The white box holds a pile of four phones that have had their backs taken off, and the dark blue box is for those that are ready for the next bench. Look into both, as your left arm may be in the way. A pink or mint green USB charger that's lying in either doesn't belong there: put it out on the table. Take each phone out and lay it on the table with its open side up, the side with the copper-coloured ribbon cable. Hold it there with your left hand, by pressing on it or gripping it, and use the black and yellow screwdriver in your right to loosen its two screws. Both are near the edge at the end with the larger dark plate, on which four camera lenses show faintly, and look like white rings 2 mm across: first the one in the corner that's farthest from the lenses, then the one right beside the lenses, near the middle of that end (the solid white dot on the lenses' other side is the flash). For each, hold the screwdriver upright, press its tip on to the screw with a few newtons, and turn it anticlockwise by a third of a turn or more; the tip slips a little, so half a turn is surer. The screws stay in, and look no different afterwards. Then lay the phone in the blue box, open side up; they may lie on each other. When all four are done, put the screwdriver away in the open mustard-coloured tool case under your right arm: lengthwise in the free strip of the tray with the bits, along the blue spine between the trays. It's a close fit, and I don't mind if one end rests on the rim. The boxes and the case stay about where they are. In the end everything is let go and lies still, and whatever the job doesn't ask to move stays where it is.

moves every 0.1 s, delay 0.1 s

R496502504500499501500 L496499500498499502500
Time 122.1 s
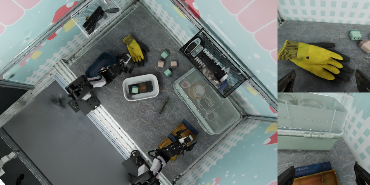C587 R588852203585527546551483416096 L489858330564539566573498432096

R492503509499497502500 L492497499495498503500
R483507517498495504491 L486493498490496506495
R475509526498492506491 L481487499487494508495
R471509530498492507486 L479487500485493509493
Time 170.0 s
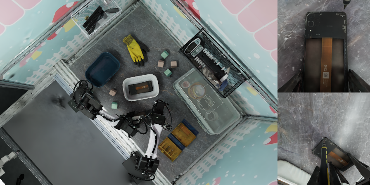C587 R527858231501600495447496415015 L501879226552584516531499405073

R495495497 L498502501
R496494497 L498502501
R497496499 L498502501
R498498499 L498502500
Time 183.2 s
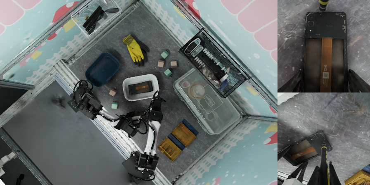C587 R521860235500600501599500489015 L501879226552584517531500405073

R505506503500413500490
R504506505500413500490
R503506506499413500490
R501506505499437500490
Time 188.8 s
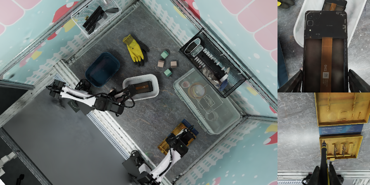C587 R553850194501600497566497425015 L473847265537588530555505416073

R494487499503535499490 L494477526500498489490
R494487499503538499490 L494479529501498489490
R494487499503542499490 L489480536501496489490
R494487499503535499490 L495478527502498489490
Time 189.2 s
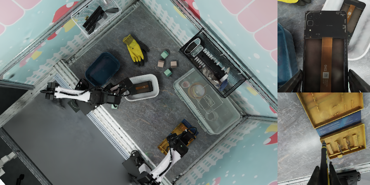C587 R554850195501600496538496408015 L467847276535588532561504421073

R494487499503537499490 L494478525502500489490
R494487499503541499490 L492480527503500489490
R494487499503544499490 L489481531503498489490
R494487499503550499490 L486480531504499489490
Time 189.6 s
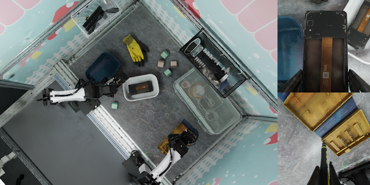C587 R554850195500600496504496400015 L459847286532588534568503427073

R494487499502555498490 L486481529505500489490
R494487498502547499490 L491480523506502489490
R495487498503532499490 L490480522507504490490
R494487498503519499490 L488480524508504490490
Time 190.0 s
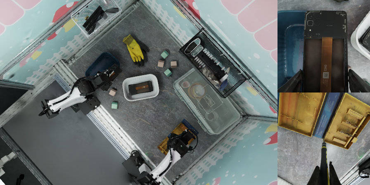C587 R555850195500600495462496408015 L450848295531589535574500433073

R495487498503511499490 L492480522508503490490
R494487498502507499490 L491481521510504491490
R494487498502505499490 L491480522511506491490
R495487498502504499490 L485484527512503491490
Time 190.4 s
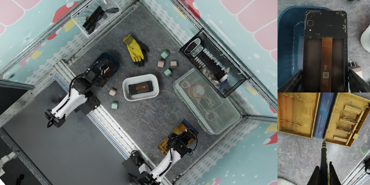C587 R555850195499600495452496412015 L442849300530589534578498437073

R495488499502503499490 L486487527513503493490
R496491500 L496496521513507493490
R499495501 L503501519515509494490
R501497502 L509509519516509494490
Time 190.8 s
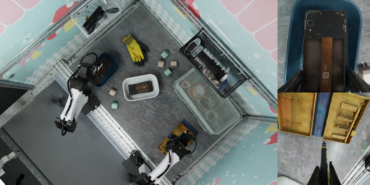C587 R554848194500600497449497414015 L434855304529590533582495443073

R501498502 L511510521518508494490
L511501524519505494490
L511495527520504494490
L512490530520503493490
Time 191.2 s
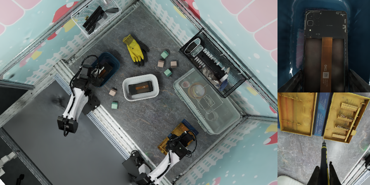C587 R554847194500600497449497414015 L433867301530591529579493439073

L511491529520503494490
L511489528519503494490
L510485528519502494490
L510482529518502494490
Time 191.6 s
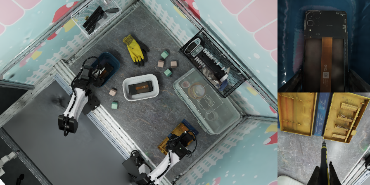C587 R554847194500600497449497414015 L434874301531590530578494438073

L510481528518502494490
L510482528518502494490
L510484526517503495490
L509485524515502495490
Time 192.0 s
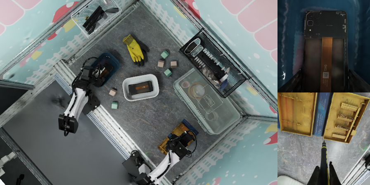C587 R554847194500600497449497414015 L434876303532589533578495438073

L508484522514502496490
L508483520513502496490
L507482519512502497490
L507482519512502497490
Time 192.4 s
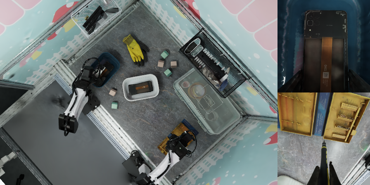C587 R554847194500600497449497414015 L435876304533588535578495438073

L506482518512502497490
L506481518512502497490
L506482518511502497490
L506483516510501497490
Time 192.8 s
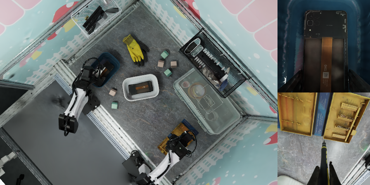C587 R554847194500600497449497414015 L435876305534587537578497437073

L505486512507501498490
L504488509505501498490
L502491507503500498490
L502494504
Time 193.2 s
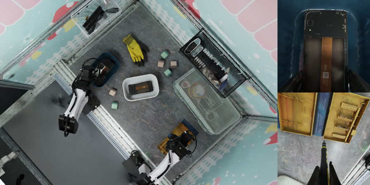C587 R554847194500600497449497414015 L436873308535583542577499436073

L501498501
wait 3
L499504500
L499509500
L499513499
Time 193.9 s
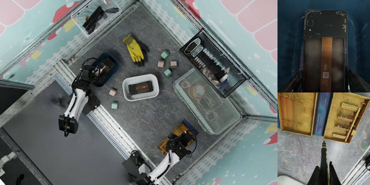C587 R554847194500600497449498414015 L436872309537582543577499436073

L499518498
L499520495
L499518495
L499513496499500501514
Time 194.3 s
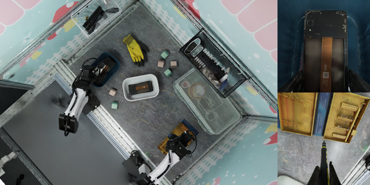C587 R554847194500600497449498414015 L436874309537582544577500436073

L499511496499500501510
L498511494498500501509
L497513492496500502500
L497514490496500502500
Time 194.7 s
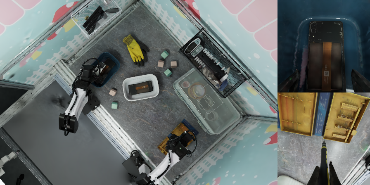C587 R554847194500600497449498414015 L437873311537580546577501436083

L497512491496500502500
L497501494497499502500
L498489497
L498473498
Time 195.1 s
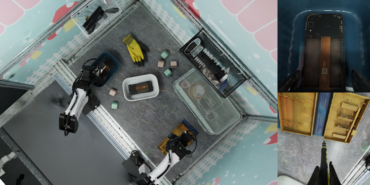C587 R554847194500600497449498414015 L436876309537582544577499436083

L499459501
L499451500
L497453496497499501500
L497459492496499502500
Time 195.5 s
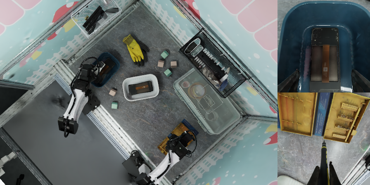C587 R554847194500600497449498414015 L437863310538580546577501436083

L498463490495499502500
L506474488494501503500
L512482486493502505500
L522493484492504507500
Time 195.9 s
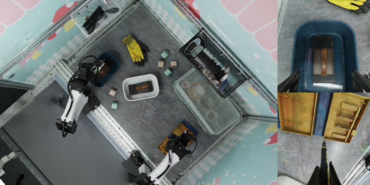C587 R554847194500600497449498414015 L439851309539580545574501433083

L528497485492504509500
L517498492495500507500
L518496496497498507500
L522495497499498507500
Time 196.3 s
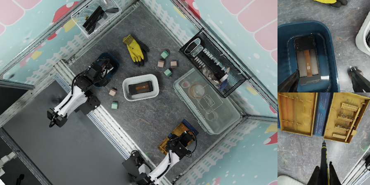C587 R554847194500600497449498414015 L449851303538587532565500424083

L534492493499503508500
L537494493498503508506
L537493496499502507506
L539492496500503507500
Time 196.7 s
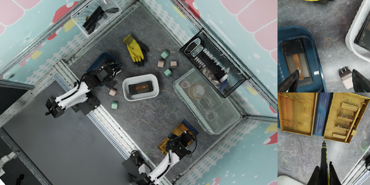C587 R554847194500600497449498414015 L461852298532592523557501418086

L528491499501500504500
L529491498501501504500
L530493496500503505500
L538495492499506507500
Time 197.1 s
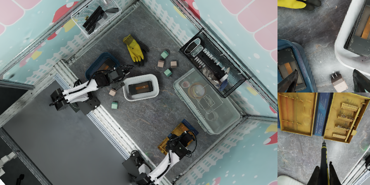C587 R554847194500600497449498414015 L472852295528594519552502414088

L526496495499503506500
L525497493499504507500
L527496491498505508500
L535497488498508510500
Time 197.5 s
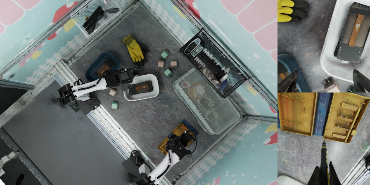C587 R554847194500600497449498414015 L483851292525596515544502410088

L524498491498505508500
L522499490497505508506
L523499488497507510506
L534499485496509511500
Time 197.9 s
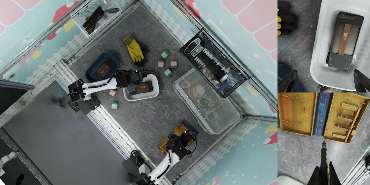C587 R554847194500600497449498414015 L495851289520597511538503407092

L522501487497507509500
L519502487497508510500
L518501487496509511500
L521500488497509510500
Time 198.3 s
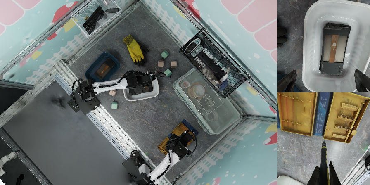C587 R554847194500600497449498414015 L506851286516599507530502405093

L515506488497508510500
L506510489497507510500
L502516491498505509500
L499519493498504507500
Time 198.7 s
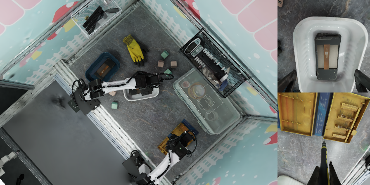C587 R554847194500600497449498414015 L514852283511599503523500403093

L497519495499503506500
L497516496500502505500
L496517497500501505500
L495518497500501505500
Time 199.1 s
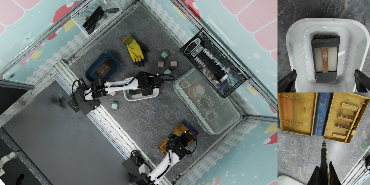C587 R554847194500600497449498414015 L515856283510600502521500402093

L495518498500501504500
L495518498500501504500
L496517498500501504500
L496514498500501504500
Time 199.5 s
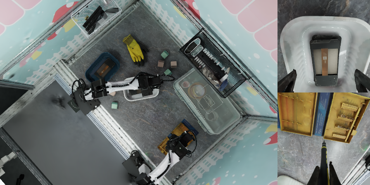C587 R554847194500600497449498414015 L515859282509600502521500402093

L496512498500501504500
L495510498500501504500
L494509498500501505500
L494509498500501505500
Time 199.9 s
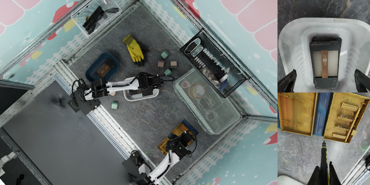C587 R554847194500600497449498414015 L515860282510599502521500402093

L494509498500501505500
L494507498500501504500
L494504498500501503500
L495501499
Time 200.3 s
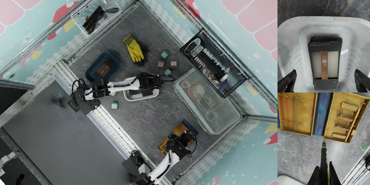C587 R554847194500600497449498414015 L515862282508600502520500402093

L496500500
L498500500
hold
hold
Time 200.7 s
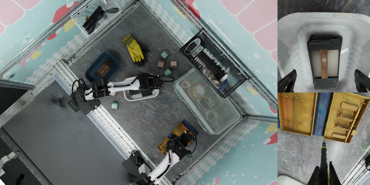C587 R554847194500600497449498414015 L514862282507600501520500402093

hold
L503506501499498503500
L507513502499496505500
L510519503499495506500
L511519504499495504500
L509513504499495503500
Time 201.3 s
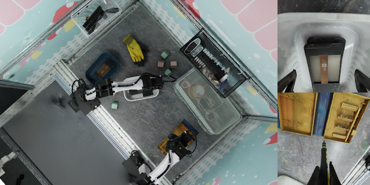C587 R554847194500600497449498414015 L515868282500600500521500402093

L509508504500495501500
L509504504500495500500
L506503504500496499500
L506504503500496499500
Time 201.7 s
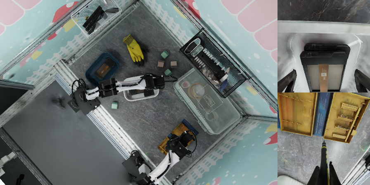C587 R554847194500600497449498414015 L516873282497600500523500403093

L506505503500497498500
L506508503500497498500
L505510503500497498500
L504509503500497499500
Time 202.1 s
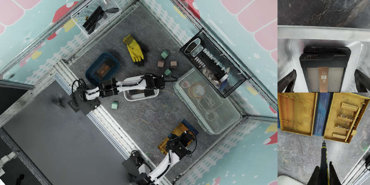C587 R554847194500600497449498414015 L517874282497600500523500403093

L503507503500497499500
L504504504500497499500
L503503504500497499500
L503502503500497499500
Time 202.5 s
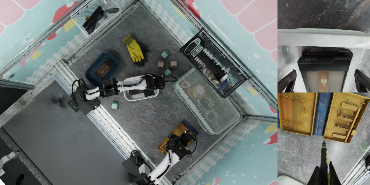C587 R554847194500600497449498414015 L517875282497600500523500403093

L503502503500497499500
L503502503
L502502502
hold
hold
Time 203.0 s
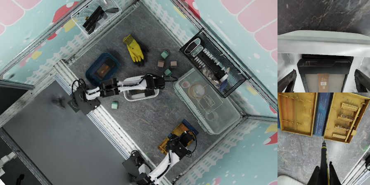C587 R554847194500600497449498414015 L517876282497600500525500403093

hold
hold
hold
L500499501500500500460
L500499501500500500460
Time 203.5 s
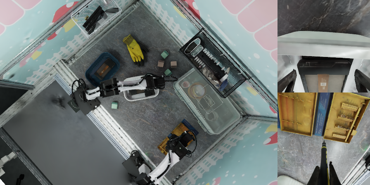C587 R554847194500600497449498414015 L517876282498600500525500403084

L500499501500500500460
L500499500500500500460
L500499500500500500460
L500499500500500500460
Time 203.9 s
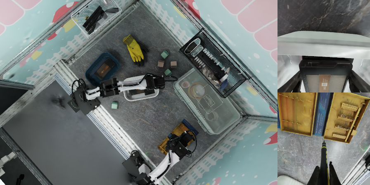C587 R554847194500600497449498414015 L517876282498600500525500403073

L500491500
L500482500
L500468500
L500456500
L498462500
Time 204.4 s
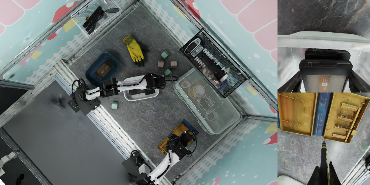C587 R554847194500600497449498414015 L519872283498600500525500403073

L494459499
L490456498
L492459498
L492461494500502501490
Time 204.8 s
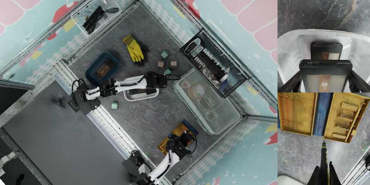C587 R554847194500600497449498414015 L520862283499600500525500403073

L489465489500503502490
L488469480500511502490
L489472474500518501490
L489477464500525501490
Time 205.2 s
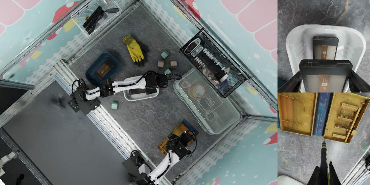C587 R554847194500600497449498414015 L519854282498600500523500403073

L489477459501529500490
L490476457501531498490
L490475457500531497490
L488477457500531497490
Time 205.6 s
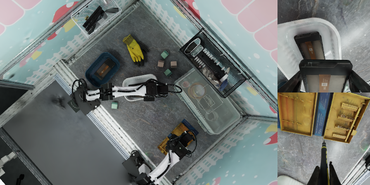C587 R554847194500600497449498414015 L518853268496600500497500400073

L487481458500531498490
L486484460501531499490
L487484463501531499490
L488484465501531498490
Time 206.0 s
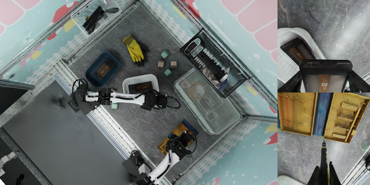C587 R554847194500600497449498414015 L516851255496600501468499405073

L488484466500531498490
L488484465500531498490
L488484464500532498490
L489485463500532498490
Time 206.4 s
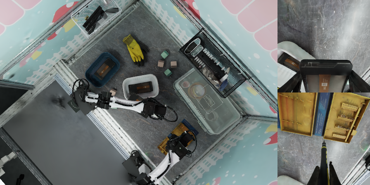C587 R554847194500600497449498414015 L513851243496600501442499418073

L491485463500532498490
L492487464500531497490
L492492465500531498490
L491499465501531500490
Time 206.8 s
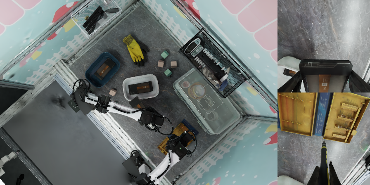C587 R554847194500600497449498414015 L511848231499600501421499439073

L493501463501532500490
L493504460502532500490
L492505459502532500490
L491506460502532500490
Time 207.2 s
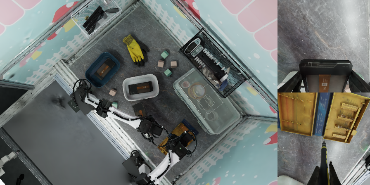C587 R554847194500600497449498414015 L509850219499600501406500465073

L492507462501531500490
L492508464501531500490
L493508464501531500490
R497500507500499500490 L493511469502528500490
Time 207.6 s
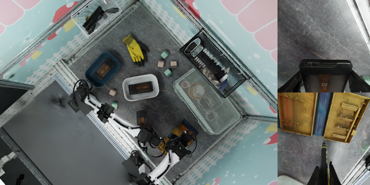C587 R554847194500600497449498414015 L507853206500600501400500493073

R494500514 L493514474502525500490
R489500527500497500490 L493522484502517500490
R486499535500497500490 L496529490501511499490
R488499530 L498526494500507499490
